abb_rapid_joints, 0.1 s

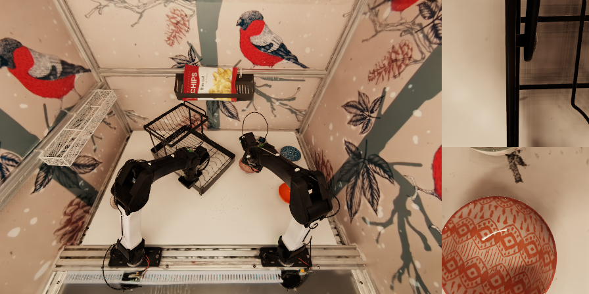R joints 22 99 76 -42 21 44, 396 -204 125, 48 -18 -86, -43 -90 -6, 40. L joints -35 113 83 -59 -6 -86, 312 111 49, 7 10 -99, 78 -63 -1, 3. Camera -139 -32 861, 65 -1 -76, 0 -100 1
T_ROB_R: MoveAbsJ [22.1,98.7,75.6,-42.5,20.5,44.3], vmax, fine, tool0;
T_ROB_R: g_MoveTo 40.5;
T_ROB_L: MoveAbsJ [-34.6,112.8,83.0,-59.1,-6.1,-86.0], vmax, fine, tool0;
T_ROB_L: g_MoveTo 2.6;

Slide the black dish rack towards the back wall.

T_ROB_R: MoveAbsJ [23.3,102.8,81.3,-51.2,18.0,47.8], vmax, fine, tool0;
T_ROB_R: g_MoveTo 40.0;
T_ROB_L: MoveAbsJ [-33.8,111.0,81.1,-60.2,-8.7,-89.9], vmax, fine, tool0;
T_ROB_L: g_MoveTo 0.0;
